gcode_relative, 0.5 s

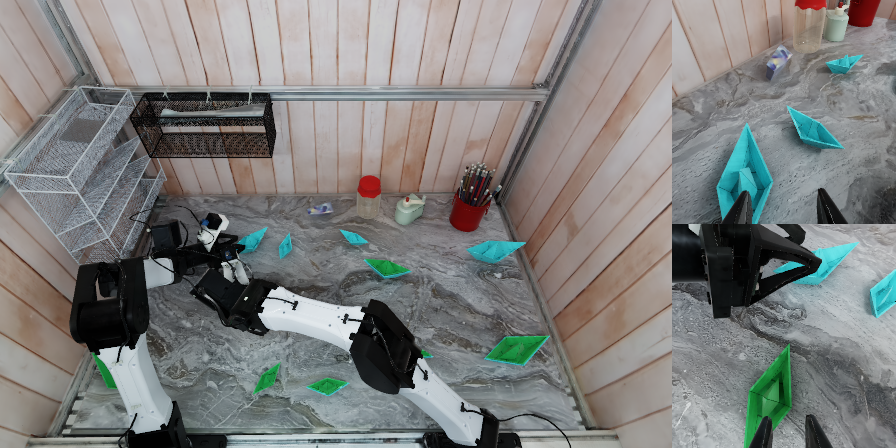R 323 201 121, 69 24 -69, 32 -95 -1, 22. L 479 241 97, 56 -76 -33, -80 -60 2, 35. Camera -141 -28 901, 65 0 -76, -1 -100 -1

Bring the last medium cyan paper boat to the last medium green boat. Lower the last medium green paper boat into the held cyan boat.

T1 G91 G1 X-2.4 Y11.6 Z-24.7 A-0.7 B-0.9 C-0.4 S22.7
T2 G91 G1 X2.4 Y15.0 Z-27.2 A-0.2 B2.4 C2.1 S36.2
